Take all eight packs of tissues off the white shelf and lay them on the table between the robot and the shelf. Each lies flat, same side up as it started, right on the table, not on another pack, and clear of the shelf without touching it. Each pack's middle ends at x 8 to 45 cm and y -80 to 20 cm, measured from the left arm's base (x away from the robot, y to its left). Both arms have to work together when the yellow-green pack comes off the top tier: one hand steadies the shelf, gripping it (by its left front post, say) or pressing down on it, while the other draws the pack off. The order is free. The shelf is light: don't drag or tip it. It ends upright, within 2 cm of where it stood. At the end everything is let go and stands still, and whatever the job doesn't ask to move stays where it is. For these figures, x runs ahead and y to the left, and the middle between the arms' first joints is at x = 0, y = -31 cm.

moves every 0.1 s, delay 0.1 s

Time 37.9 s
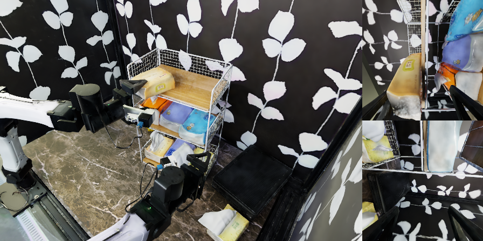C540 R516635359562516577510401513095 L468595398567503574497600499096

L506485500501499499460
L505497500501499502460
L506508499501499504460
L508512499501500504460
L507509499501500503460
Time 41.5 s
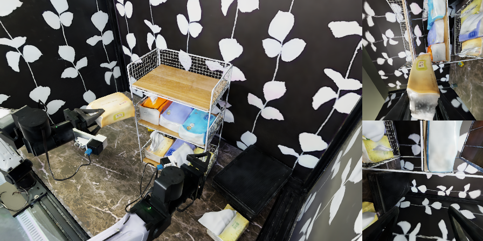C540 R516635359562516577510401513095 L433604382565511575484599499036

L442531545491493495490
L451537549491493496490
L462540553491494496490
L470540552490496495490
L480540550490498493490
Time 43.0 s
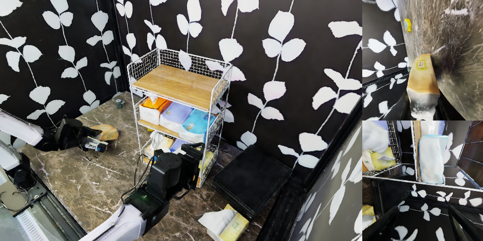C540 R509627365554523581512403520095 L398682441540551576468586459036

R464509513471492517500 L519498517510506486490
R474525503472496516500 L513499504507506490490
R480527498476498514500 L509500499504506493490
R488523493484500510500 L506498497502505496540
R494518491490501507500 L505497497501505497540
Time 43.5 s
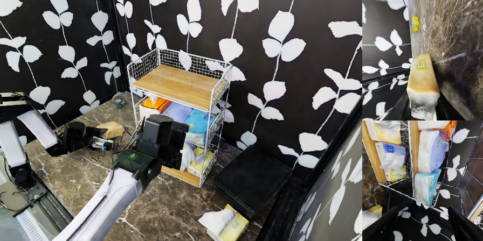C540 R497621373539549578520413545095 L402685448546539580478592468039

R498514492494502505500 L504498497500504498540
R500509495496502503500 L504491500502502497516
R501506497498502502500 L505484503504501495511
R501504498499502502500 L504485503504501496500
R501503498 L503487503503501496500
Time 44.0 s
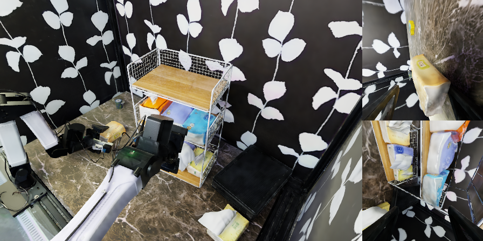C540 R496624372537556574523417551095 L402688446548541578476591466088

R501502499 L503488503503501496500
L502488503503500497500
L501489503503500497500
L501491503503499498500
L500495502
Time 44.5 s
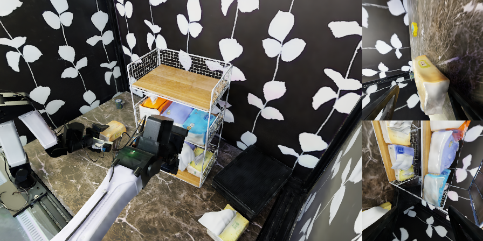C540 R496625371537556574525417551095 L403686446550540577478592467088

L500497502
L501497502
L500498501
hold
hold
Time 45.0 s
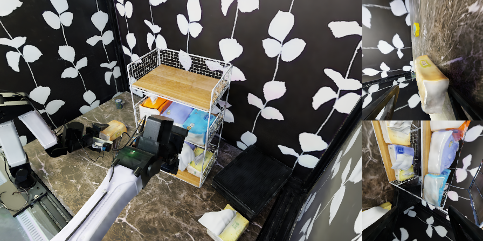C540 R496625371537556574525417551095 L404685446550538578479592468088

hold
hold
hold
hold
hold
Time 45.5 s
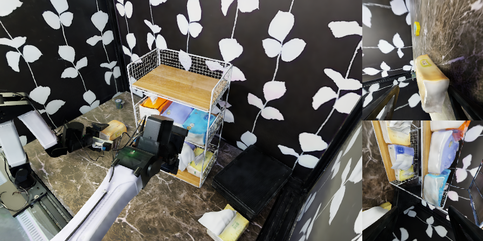C540 R496625371537556574525417551095 L403684447550538578479593469088

R508501515 L495501491
R517503530 L490501483
R524503543501501500500 L482492471
R527501547 L479482464
R521497535503501498500 L482457473500500499500
R516493524504501498500 L484445484
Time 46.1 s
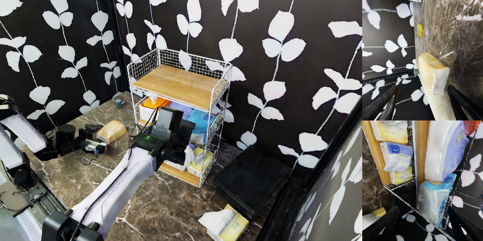C540 R502629384537560571526420554095 L399677439552533579481595473088

R509502511504501498500 L483441494497500504500
R506511506504501498500 L481447497495502508500
R504519502503501498500 L478460499495504512507
R502523498 L479463499496506512507
R498516492510500495500 L482456498498508510500
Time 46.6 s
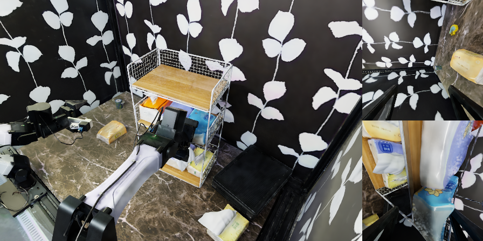C540 R504632389538556573525417550095 L393640439553518583494598483093

R494517485516500491500 L485448497499509506500
R491517480521500488500 L489450496500510504500
R491515480523500487500 L493457495500510503500
R494514486524500486500 L497474494498510504500
R496511489526501485500 L500484494497509504500
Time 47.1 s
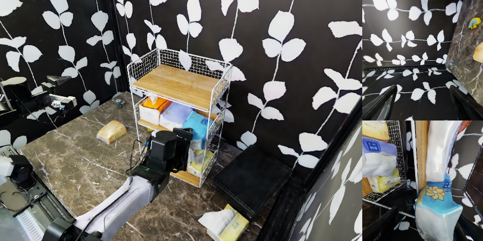C540 R502634384544528586513404524095 L385614441556511582494599491095

R498499494519501488500 L502496494496507504500
R500487497513501491500 L504503494496506504500
R501483499507501495500 L504508495496505504500
R501482499504501496500 L503507496496504503500
R501485499503501497460 L502505497497503502500
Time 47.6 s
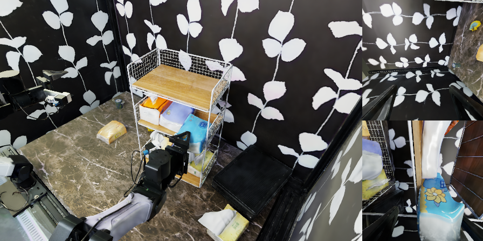C540 R501634382546506589503400505095 L384610439560511579492599492095

R501486499503501497460 L502504498497502502500
R500491499502500498460 L501503498498501501500
R500503498499500499460 L501502499
R500503498498500499460
R499500498500500498460
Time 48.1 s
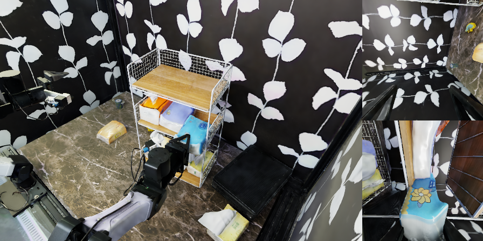C540 R502630382546503589502400502043 L385611439561514578491599489095

R499500499500500498460
R499500498500500499460
hold
hold
hold
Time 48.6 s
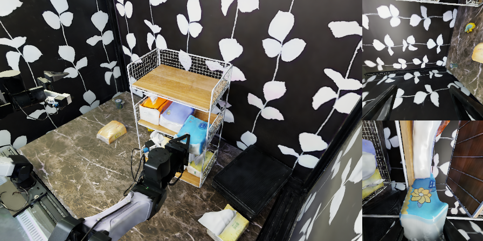C540 R502630382546502589501400502043 L385611439561514578490599489095

hold
hold
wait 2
R498493497
R496487493
R490487481
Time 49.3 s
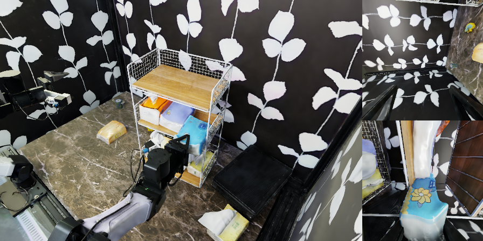C540 R501630381546503589501400503043 L385611439561514578490599489095

R485489471
R477492456
R471495447
R461499451
R454504459499499501490
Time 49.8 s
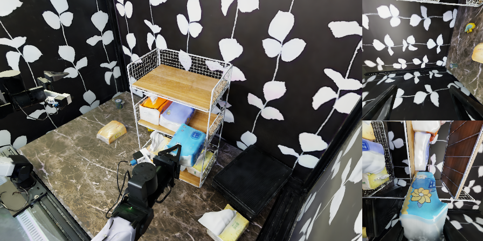C540 R493627365546501589500400502043 L385611439561514578491599489095

R444518485495498502490
R441529504491500503490
R440536517489502504490
R444535517490505503490
R449526515495508504490
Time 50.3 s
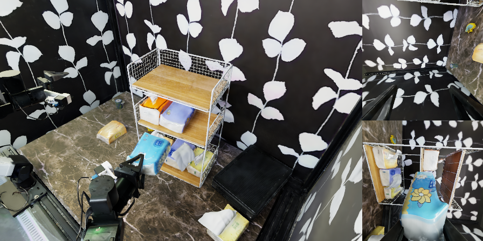C540 R463635363532509594499401510043 L385611439561514578491599489095

R449516515500508505490
R448507519504508507490
R445501524506507510490
R444497531508505512490
R443502537506504513490
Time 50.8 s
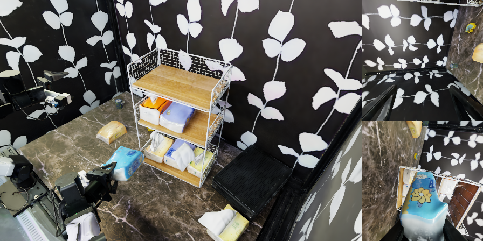C540 R437653370531524592493404527043 L385611439561514578491599489095

R450511546503502513490
R455517553501500512490
R474519563500499511490
R487521570499497511490
R508518576499496510490
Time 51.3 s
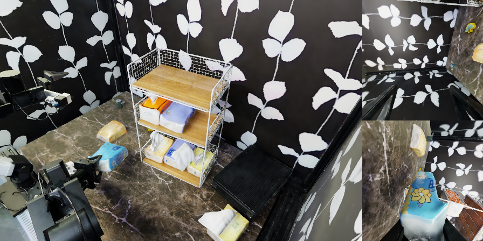C540 R419664387529531591498406533043 L385611439561514578491599489095

R517517577499495510490
R516520572500493508490
R512524568500491507490
R502526546501492505490
R495525528502493504490
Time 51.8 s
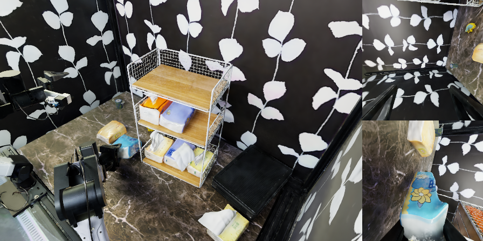C540 R429677413526540588505408540043 L385611439561514578491599489095

R491515514504495503490
R489506512506496503490
R492502510505497503540
R493501508504498502540
R494501506502499502540
